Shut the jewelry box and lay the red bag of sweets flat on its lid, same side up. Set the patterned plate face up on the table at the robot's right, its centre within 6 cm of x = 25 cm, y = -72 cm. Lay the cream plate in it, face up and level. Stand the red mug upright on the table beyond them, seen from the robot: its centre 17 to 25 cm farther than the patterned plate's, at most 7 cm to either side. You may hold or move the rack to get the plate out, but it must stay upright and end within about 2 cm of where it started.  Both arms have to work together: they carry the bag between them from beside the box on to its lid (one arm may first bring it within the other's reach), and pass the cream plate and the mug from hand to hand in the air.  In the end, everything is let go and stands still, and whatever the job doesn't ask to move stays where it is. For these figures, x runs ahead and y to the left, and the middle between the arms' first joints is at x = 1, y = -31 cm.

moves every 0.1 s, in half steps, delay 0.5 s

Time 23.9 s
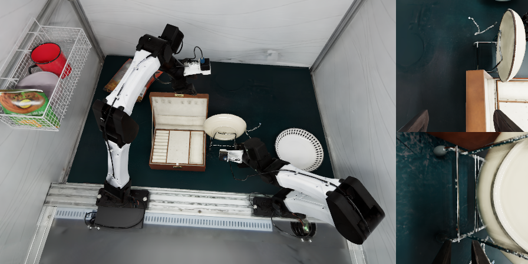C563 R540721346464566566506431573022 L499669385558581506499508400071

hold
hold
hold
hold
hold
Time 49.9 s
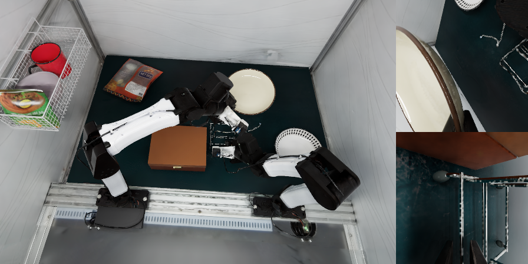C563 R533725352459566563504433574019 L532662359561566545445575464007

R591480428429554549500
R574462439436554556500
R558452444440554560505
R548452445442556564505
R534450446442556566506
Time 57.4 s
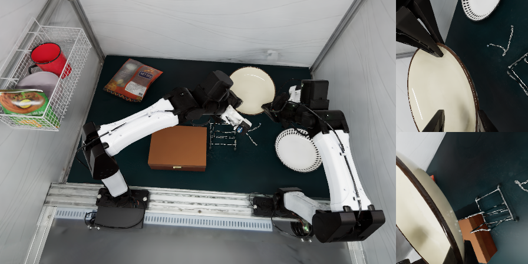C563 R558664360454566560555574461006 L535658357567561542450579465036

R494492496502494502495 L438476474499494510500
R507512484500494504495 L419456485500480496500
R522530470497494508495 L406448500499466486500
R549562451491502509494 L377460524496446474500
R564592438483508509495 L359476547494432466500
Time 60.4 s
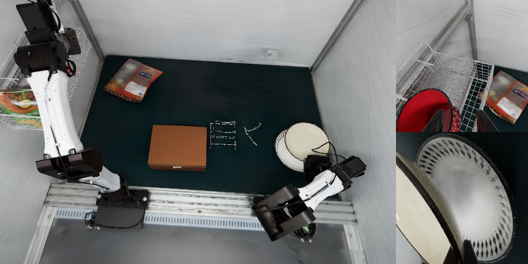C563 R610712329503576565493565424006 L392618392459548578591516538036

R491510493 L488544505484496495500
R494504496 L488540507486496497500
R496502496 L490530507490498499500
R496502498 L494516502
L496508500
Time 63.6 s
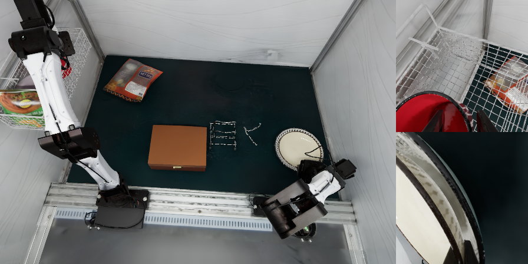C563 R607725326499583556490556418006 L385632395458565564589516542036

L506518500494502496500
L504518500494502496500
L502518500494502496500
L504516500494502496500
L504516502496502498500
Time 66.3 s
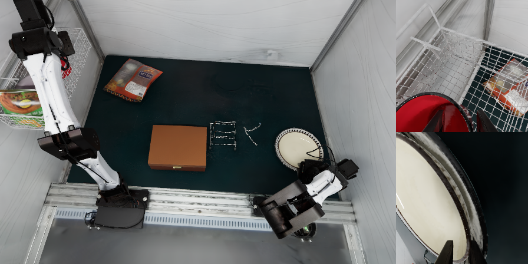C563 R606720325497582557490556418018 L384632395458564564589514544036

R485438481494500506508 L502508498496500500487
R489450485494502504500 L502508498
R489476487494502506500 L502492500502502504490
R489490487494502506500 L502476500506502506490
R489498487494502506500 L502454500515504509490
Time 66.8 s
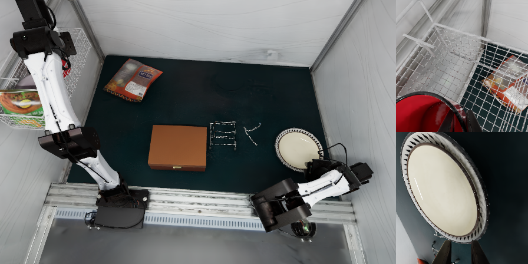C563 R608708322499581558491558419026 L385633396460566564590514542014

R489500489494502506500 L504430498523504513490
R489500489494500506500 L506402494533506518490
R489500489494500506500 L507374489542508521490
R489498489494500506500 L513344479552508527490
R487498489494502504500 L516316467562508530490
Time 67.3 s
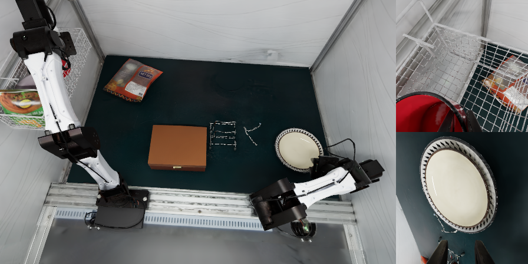C563 R609701321500581559492558419029 L385633396460566564590514542014

R489500491496502504500 L517308457564506530490
R491502493 L513308451564504530488
R496504494 L505322462560500528488
R500502496 L500342474554500526488
L497356482550498525490
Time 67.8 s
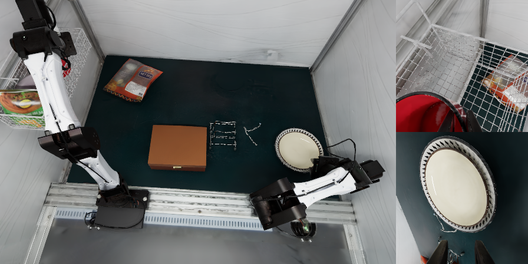C563 R609701321500581558492558419029 L387632395462565566591514539013

L497362482548498525490
L497362482548498525490
L497362482548498525490
L495364484548496523490
L495376486545496521490
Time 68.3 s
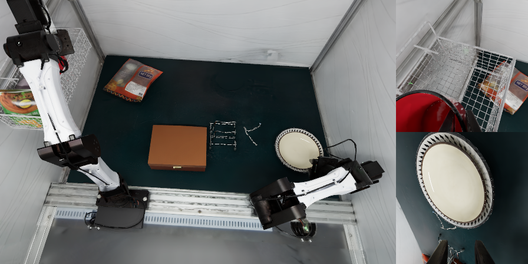C563 R607701320498582557489557418029 L389625392463559571592513538013

L492402497537496518490
L491438509525498512490
L489472523514498505490
L492492529508500501490
L494502526
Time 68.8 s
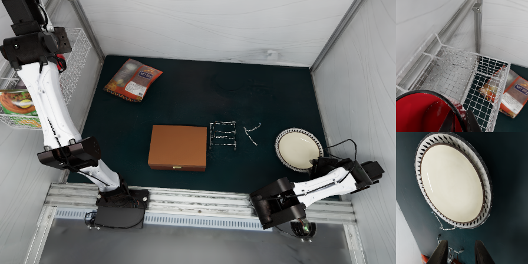C563 R607701320498582557490556418029 L390615389459550577591514539013

L495506520
L497508512
L500508506
L502506502
L502508502
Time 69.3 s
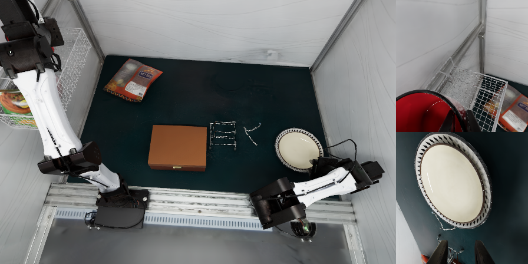C563 R607701320498582557490556418029 L389606388456538581590515542013

L502508500
L502506500
hold
hold
hold
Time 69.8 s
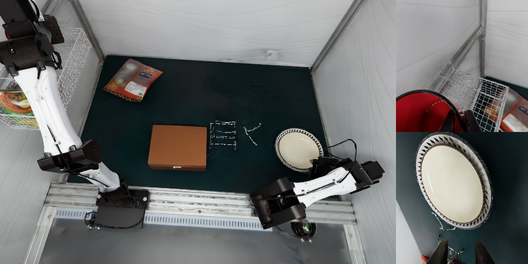C563 R608701320499582557490557418029 L388607390456537582590515542013

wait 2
R487490511504490496500 L529512488492510501490
R473478522507480491500 L557526478484518501490
R458464535511466483500 L596538462476530502490
R449454543515456479500 L623540446470538504490
R443448546517452477500 L634534435472542506490
R443446544517452477500 L636534431472544506490
R445442542516450475500 L650554432466552500490
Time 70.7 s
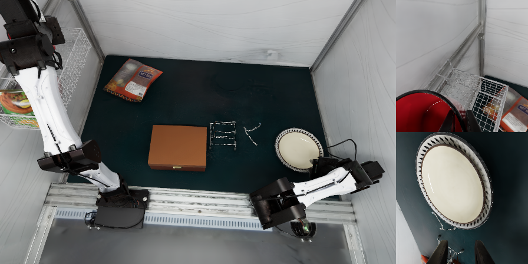C563 R607700321499582558493557418029 L390609390458540581591515540013

R450442537514450473500 L636558441466550504490
R456438533514452471500 L627554445468550508490
R458438531514452469500 L627550443473554510490
R460438529514452469500 L626544441477560510490
R460440529512450469500 L624538438481566509490
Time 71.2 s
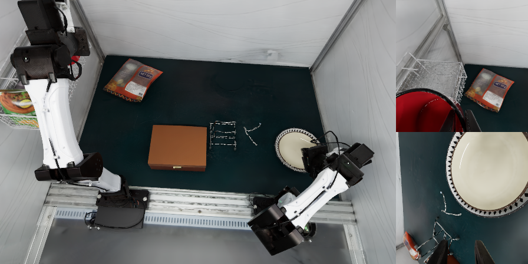C563 R595689329492576564531563429029 L418612382482549585598519510012

R462440527510450467500 L626536436485574511490
R460444525508450467500 L630536435489580511490
R457446523508450467500 L632540433493588511490
R457450521508450467500 L632538433497594508490
R455452521506450468500 L626536436505598508490
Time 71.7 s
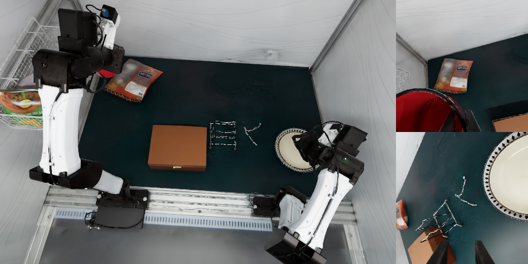C563 R585675336483571568564560453029 L446620374512560579593520470012

R455454521506450468500 L624532438512600505490
R451458523506450468500 L620534440518602503490
R452462525506450468500 L616532442522602501490
R448468526506450468500 L615536446524600498490
R448470528506448468500 L617542452526600496490
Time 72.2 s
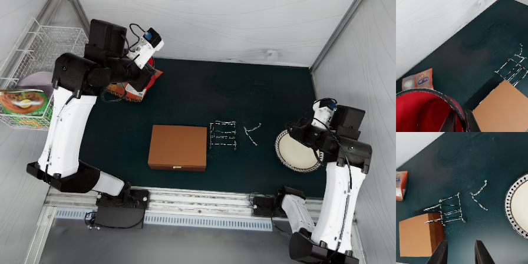C563 R576661341473570566587547486029 L472628364547567558564520426012

R442476530508448467500 L624560460522596499490
R440480534508448467500 L626574466520592501490
R434490536506446468500 L624576468516586501490
R434492538506446468500 L620574466516580501490
R429500541506446468500 L616570466512574499490
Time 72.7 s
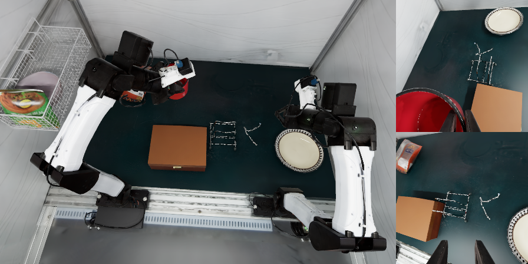C563 R564651347464572559593529521029 L493638355571565528512528405012

R427506543504446470500 L614560464512570497490
R436508538503460478500 L596538472508554495490
R448506534501472486500 L578522475502540494490
R469506516499484492500 L543502477498526494490
R484506505498492494500 L517490477496518494490
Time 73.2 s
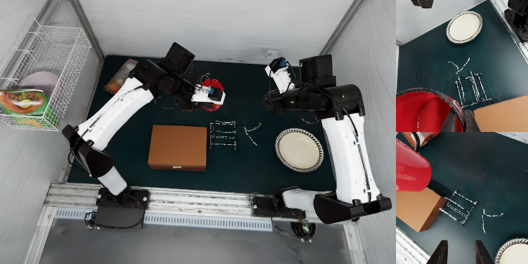C563 R550646356459577549583510555029 L517657351572569497464534413011

R494508498496496496500 L500484474494514494490
R496510496 L498486474492512495490
R494512498 L496486474492512497490
R494514500 L496486474492510497490
R494512500 L496488476492510497490
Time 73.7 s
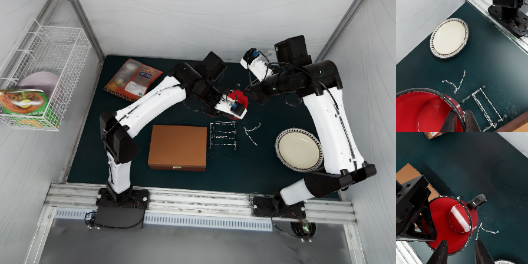C563 R540646363457579543572502570029 L533665351569571485446537425011

R496508500 L497496482492506499490
R498504498 L497498488494504500490
L498500494
hold
hold
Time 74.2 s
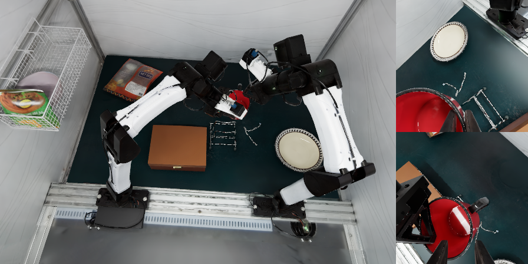C563 R540646363457580541571502570029 L533664349570569483444538426011

hold
hold
hold
hold
hold
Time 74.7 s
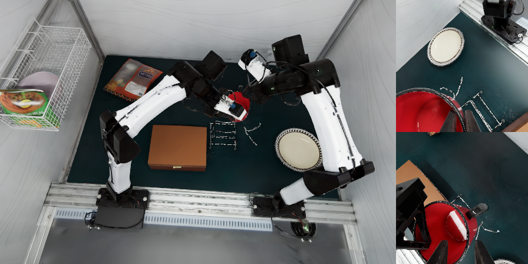C563 R540647363457581541571502571029 L532663347570568479443536426011

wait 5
R493494520518502501500
R487490541534504504500
R481500539538504503500
R480498533538502505500
R484500527530502506500
R489506523520500505500
R492506525514500505500
R493508522510500503500
R495506518508500503500
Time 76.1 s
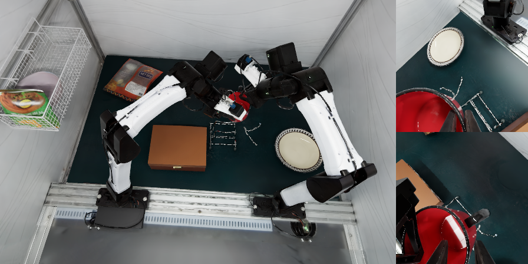C563 R537653365459578547571495571029 L532663347570568479443536426011

R499504514506500502500
R499496510506500502500
R501490508506500502500
R501490508506500502500
R501490508506500502500
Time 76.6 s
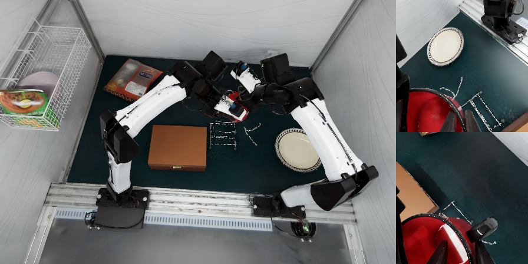C563 R536659367459576549571493570029 L532663347570568479443536426011

R501490508506500502500
R500490506506500504500
R500490506
R500490504
R498488502
R498490500
R500492498
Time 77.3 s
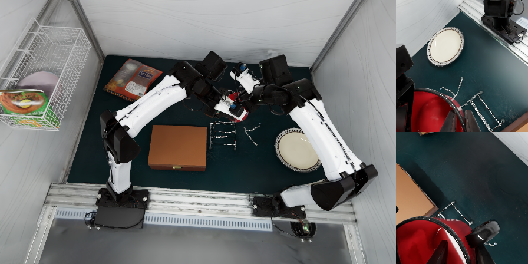C563 R536660367459576550571492570029 L532663347570568479443536426011

R500494498
hold
hold
hold
hold
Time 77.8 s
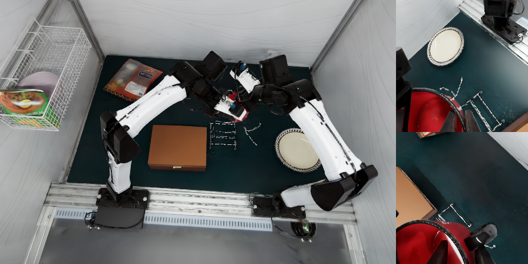C563 R536659368458575551571492570029 L532663347570568479443536426011

R512500503498522500500
R524500506496542502500
R532502502496558504500
R532504494496562506500
R523508490496550504500
R516508493496538502500
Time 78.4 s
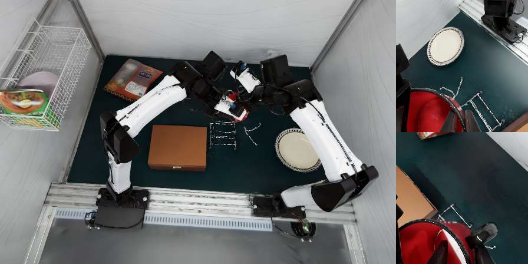C563 R536659368458575551571492570029 L532663348570568479443536426011

R510510497498522498500
R504512498498510496500
R506512498498506496470
R506512498498504496470
R500512496496502498489
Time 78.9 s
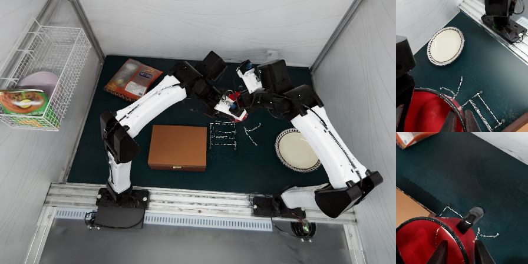C563 R539657366470574560587496548029 L532663348570568479443536426011

R498508498498504502490 L504496502
R498508498498506502490 L504496502
R498506498498506502490 L504496502
R498504500498504502490 L504494504
R498504500 L506494504
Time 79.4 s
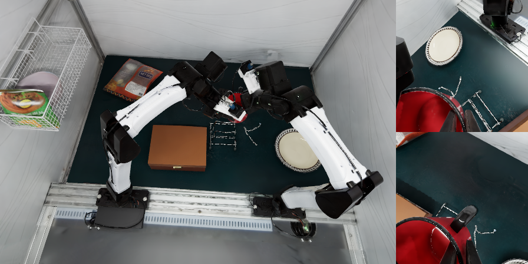C563 R540658366473575561588493547011 L532664347569569479442536427011

R498504500 L506492504
R498504500 L506494504
L506492506
L506492506
L506492506
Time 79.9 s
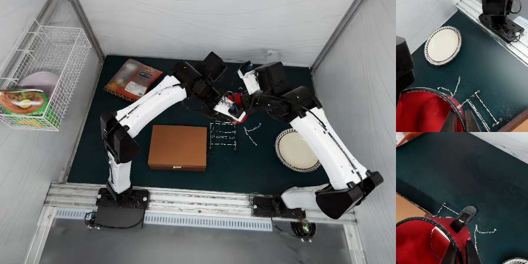C563 R540658366474575561589494546011 L532664347569569478442535427011

L506492504
L506492504
L506492504
L504492504
L504492504
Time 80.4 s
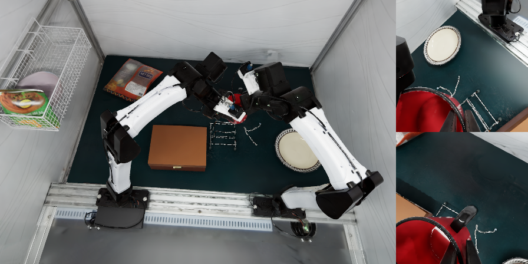C563 R540659366474575561589494545011 L532665347568570479442534426011

L506492504
L504492504502500496516
L504492504502500496516
L504492502502500496513
R492494499502490498491 L493502490
R488494497502486498491 L489504487498506504500
R488494497504486498491 L489504487498506504500
R488494497502488498491 L487506485496506504500
R490494499502490498491 L485508485496506506500
R492494499502492498491 L475500482495504508500
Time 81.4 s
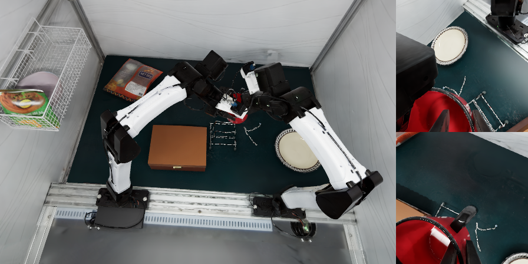C563 R541660366477575562592496539010 L534663349571568482445537425026

R494494498 L467490480493504511500
R498494500 L453472479493504511500
R504496502 L442456478493502511500
R506496504502504500491 L425452483497492510506
R506496506502506502492 L407456488501482514506
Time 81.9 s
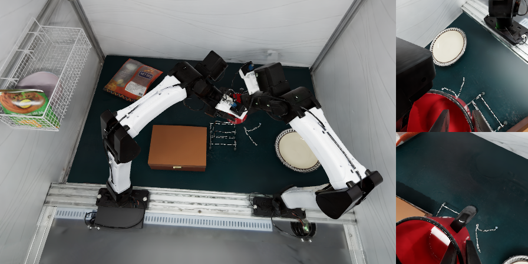C563 R540659366474575561590496544010 L533663348571568479444536426026

R518502529501516510492 L381492520500452524505
R532506552501528518492 L365528553500424534500
R553528579498542526492 L361578581495404544500
R575544599496556528492 L368602599493394549500
R589556602492564529492 L375620607493394551506
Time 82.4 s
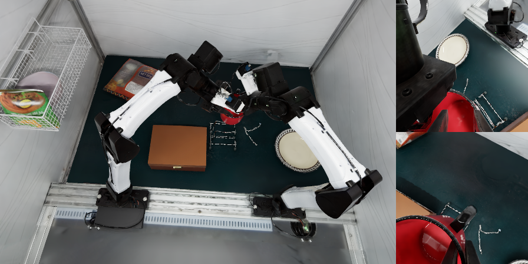C563 R538660365471576559588496547009 L528649348575564484447544427032

R593556598492568529492 L373626607493392553506
R600554590494572528492 L371626607497394552507
R608552581494576526492 L369622603501394552505
R619550570493580522492 L368620599504396554507
R626550562493584520492 L368622597506396554505
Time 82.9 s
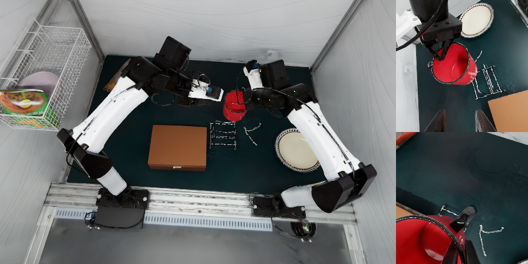C563 R546669375476578557595509528009 L508649359568570522481546413036

R638546549495590516492 L370632597506396558508
R645544540497594512492 L368648593502398562506
R652538530500598506492 L365652587504400564508
R658536522502602502492 L363644579508402566506
R661530511508604495492 L358634570512404567508
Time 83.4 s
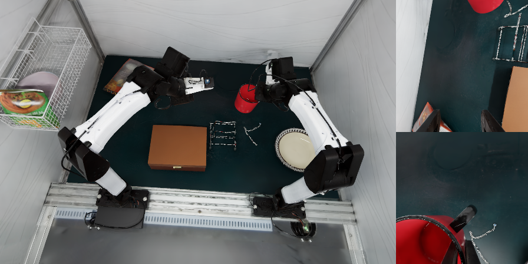C563 R567684389491584554595523480009 L491665381527577557525552418049

R665524505511606491492 L358622564517406569506
R664520497517604487492 L356604558523410571507
R666522491519602483492 L351592546525412575500
R644530490519586481492 L348588536523420577500
R624538490515572481492 L350586530519426577500
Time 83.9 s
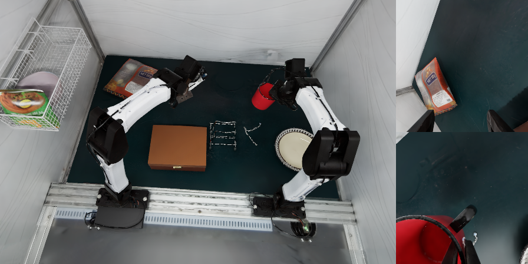C563 R589694393511587547574525437009 L478688398480576562548563439060

R584542490511548485492 L371572515509446568500
R558542492507530487492 L396556503498462558500
R541532489505520488492 L429524483489482547500
R537524488501516488492 L457504479486494537500
R537508488503516488492 L464496468480500535500
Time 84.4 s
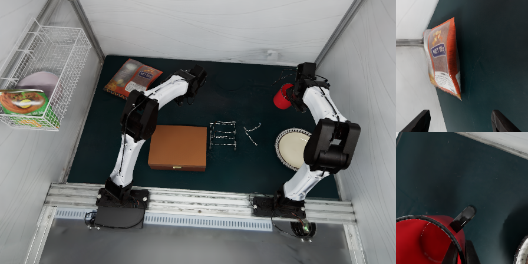C563 R612702392536585539536526410009 L461710416433556550553582478067

R537498489503516488492 L466496468480500535500
R537494489505516488492 L466496468480500535500
R538492491505516488492 L466496468480500535500
R537492489503516488492 L466498468478500536500
R537492489503516488492 L466498466478500536500
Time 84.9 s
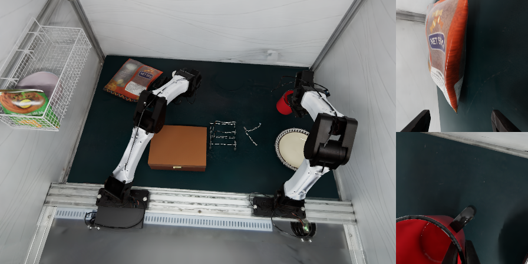C563 R614711391538585535531524408009 L453719422422548541549587492067

R533492490503514488492 L468500470480500533500
R527492490501512490492 L472502474482500529500
R522492493501508492492 L478498477484502525500
R512490497502504494492 L483494481487502517500
R504492500 L489492487491500511500
